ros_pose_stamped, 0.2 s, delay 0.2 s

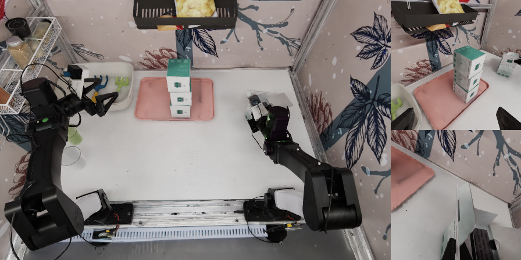R 362 -268 155, 92 14 -36, 28 -88 38, 1. L 331 262 319, 71 -68 -19, -68 -73 2, 88. Camera -172 -15 867, 53 -2 -85, -2 -100 1
right_pose: {position: {x: 0.3615, y: -0.2678, z: 0.1549}, orientation: {x: 0.792, y: 0.230, z: 0.561, w: 0.076}}
right_gripper: {position: 0.0014}
left_pose: {position: {x: 0.3306, y: 0.2623, z: 0.3191}, orientation: {x: 0.719, y: -0.276, z: 0.590, w: 0.243}}
left_gripper: {position: 0.0884}

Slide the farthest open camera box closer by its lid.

right_pose: {position: {x: 0.3434, y: -0.2605, z: 0.1556}, orientation: {x: 0.788, y: 0.218, z: 0.570, w: 0.082}}
right_gripper: {position: 0.0000}
left_pose: {position: {x: 0.3306, y: 0.2622, z: 0.3192}, orientation: {x: 0.719, y: -0.276, z: 0.590, w: 0.243}}
left_gripper: {position: 0.0890}
